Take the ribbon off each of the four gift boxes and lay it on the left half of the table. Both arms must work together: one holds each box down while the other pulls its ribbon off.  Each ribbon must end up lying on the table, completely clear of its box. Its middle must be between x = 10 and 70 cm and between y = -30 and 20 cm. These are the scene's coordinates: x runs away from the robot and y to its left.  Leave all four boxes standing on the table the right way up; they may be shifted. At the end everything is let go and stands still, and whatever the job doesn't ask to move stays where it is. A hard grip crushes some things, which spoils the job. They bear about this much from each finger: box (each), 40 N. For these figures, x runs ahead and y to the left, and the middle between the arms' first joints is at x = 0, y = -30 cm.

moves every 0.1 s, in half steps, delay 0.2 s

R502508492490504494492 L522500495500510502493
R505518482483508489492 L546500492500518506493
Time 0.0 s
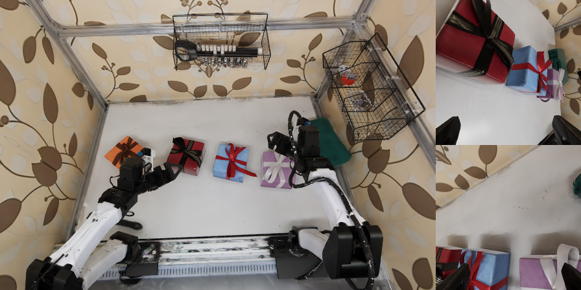C560 R555694365474562574587548489094 L455701336558558557569428503093

R512534465463518478477 L593500484500538510480
R514540453449524470481 L625488486501550514484
R519542447444528465475 L647480487505560514474
R527548441440530463485 L653480483507562516482
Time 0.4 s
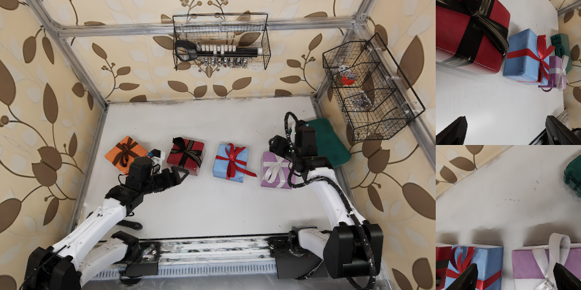C560 R555697362481572567589541481073 L464704333563562546572430496076

R531546443449528468486 L653486479505564518474
R528534451459524472493 L653490475503566518483
R522516465475518481500 L651494473503568518474
R515502481486512489500 L650498467499570520482
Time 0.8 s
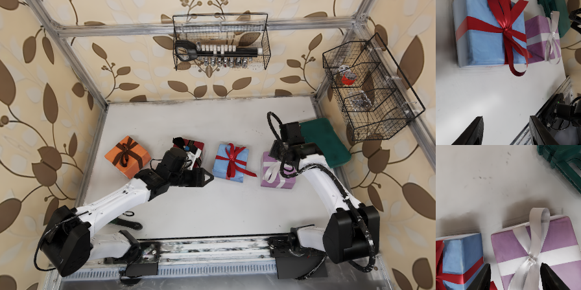C560 R556704356500588547591519464049 L491702330570568523571436471042

R510494490494506494500 L634500462497566518479
R506492494498504496500 L618502462497562518488
R504490498 L578506462495550516492
R502490500 L554506467493540514500
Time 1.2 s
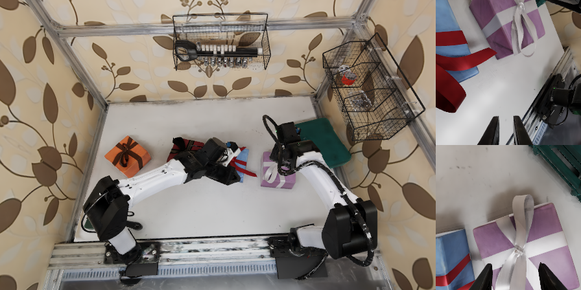C560 R558706353507592540590511458047 L517701328568573501563443447012

R500492500 L519508471493526512500
R498494500 L503506478494516508500
L493504482494510506500
L497500486496506504500
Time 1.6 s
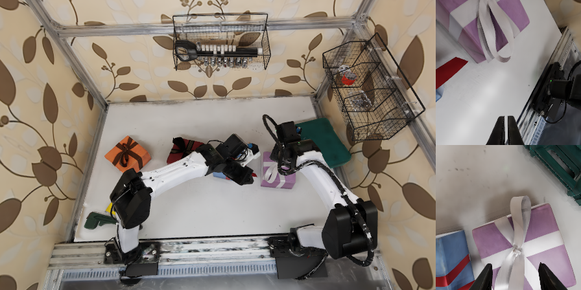C560 R559706353509591540590510457047 L527702325563577489556446437004

L500498490496506502500
L502496490496506500500
L504498492
L502502494
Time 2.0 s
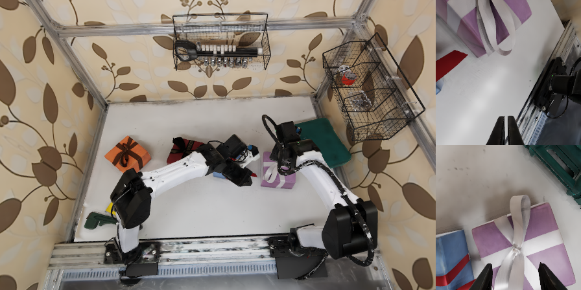C560 R559705352509592539590510457047 L526702324561578487555446437004

L502504496
hold
hold
hold
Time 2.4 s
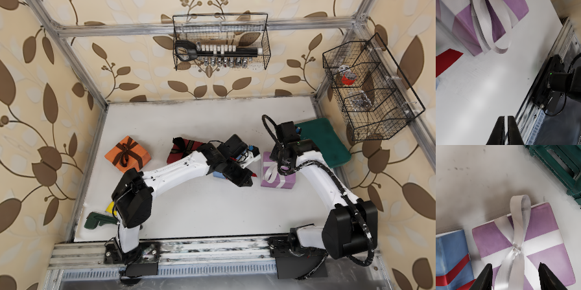C560 R559705352509592539590510457047 L527703323561578485554445436004

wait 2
R500514502
R500530502500502500500
R498552502
R498572498
R500578498
R500570502500504500500
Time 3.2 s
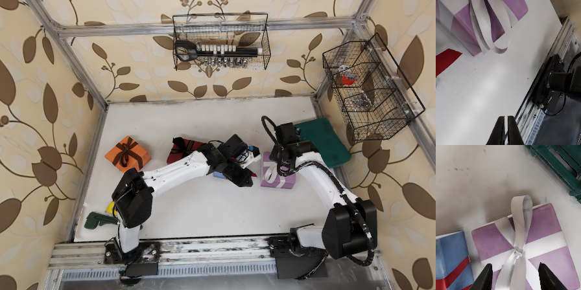C560 R558708353509591540589510456047 L527703323561578484554445436004

R500550506
R500538506
R500526506
R502522502
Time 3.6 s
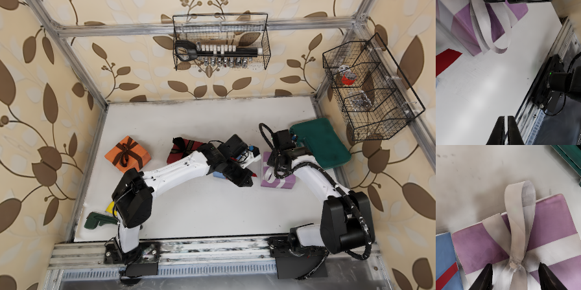C560 R558717352510592538589509455047 L527703323561578484554445436004

R502520498498500500460
R502518494496500500460
R502518492496500500475
R500518492496500500479
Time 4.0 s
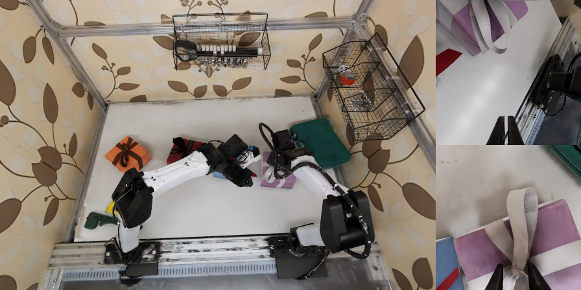C560 R558717354510591541589511455024 L527703323561578484554445436004

R500518492496500500479
R502518492496500500479
R509508470496494500490
R516500451496488500490
R520498421494478500490
